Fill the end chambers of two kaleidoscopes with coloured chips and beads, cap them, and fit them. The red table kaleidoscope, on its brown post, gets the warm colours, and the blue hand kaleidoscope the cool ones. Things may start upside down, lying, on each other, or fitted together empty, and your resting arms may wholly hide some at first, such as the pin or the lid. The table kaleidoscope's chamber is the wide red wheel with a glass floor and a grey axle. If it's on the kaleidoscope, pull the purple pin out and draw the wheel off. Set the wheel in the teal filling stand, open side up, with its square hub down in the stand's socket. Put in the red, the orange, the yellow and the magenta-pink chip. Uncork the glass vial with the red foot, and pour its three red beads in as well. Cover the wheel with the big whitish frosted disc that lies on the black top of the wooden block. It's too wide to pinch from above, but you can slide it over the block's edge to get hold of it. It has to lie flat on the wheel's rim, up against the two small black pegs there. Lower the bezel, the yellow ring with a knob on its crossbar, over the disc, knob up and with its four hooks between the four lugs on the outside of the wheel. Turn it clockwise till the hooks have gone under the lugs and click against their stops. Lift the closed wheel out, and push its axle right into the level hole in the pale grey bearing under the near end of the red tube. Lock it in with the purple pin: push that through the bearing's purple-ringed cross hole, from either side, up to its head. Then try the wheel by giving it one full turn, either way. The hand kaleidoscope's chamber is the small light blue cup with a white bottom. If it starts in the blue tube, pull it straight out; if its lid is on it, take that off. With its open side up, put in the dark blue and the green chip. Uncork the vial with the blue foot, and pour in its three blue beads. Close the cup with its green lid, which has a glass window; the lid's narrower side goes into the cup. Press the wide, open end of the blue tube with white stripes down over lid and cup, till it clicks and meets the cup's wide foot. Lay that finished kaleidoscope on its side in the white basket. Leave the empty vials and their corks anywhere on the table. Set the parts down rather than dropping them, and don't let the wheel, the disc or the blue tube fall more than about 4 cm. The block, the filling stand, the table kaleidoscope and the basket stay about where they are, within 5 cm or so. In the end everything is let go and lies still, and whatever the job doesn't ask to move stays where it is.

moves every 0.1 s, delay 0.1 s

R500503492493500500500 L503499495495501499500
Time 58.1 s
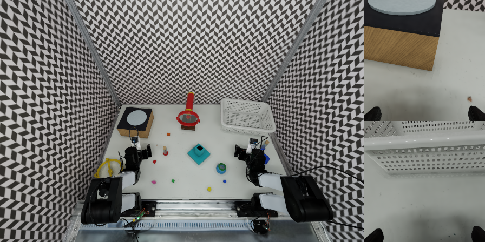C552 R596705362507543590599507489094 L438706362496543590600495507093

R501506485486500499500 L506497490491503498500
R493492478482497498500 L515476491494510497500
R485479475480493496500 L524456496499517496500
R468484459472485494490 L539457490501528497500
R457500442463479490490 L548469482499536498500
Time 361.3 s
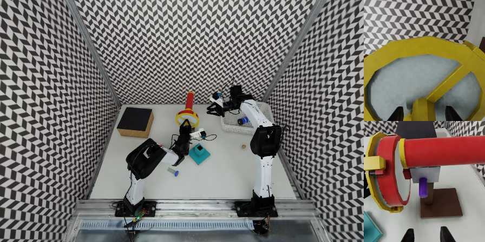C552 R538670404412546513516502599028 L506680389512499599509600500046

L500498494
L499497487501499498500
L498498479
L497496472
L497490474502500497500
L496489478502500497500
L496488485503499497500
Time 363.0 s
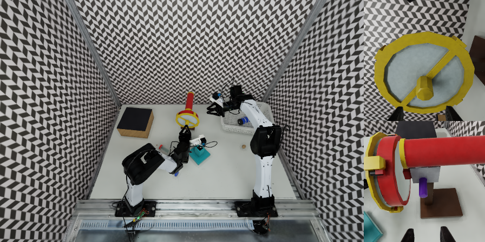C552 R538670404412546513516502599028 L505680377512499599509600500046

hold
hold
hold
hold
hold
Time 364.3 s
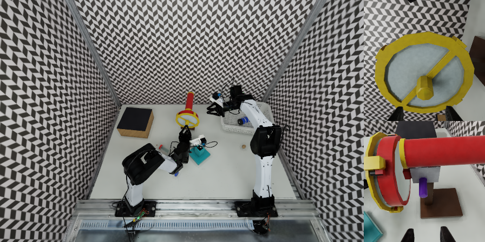C552 R538670404412546513516502599029 L505680377512498599510600500046

done
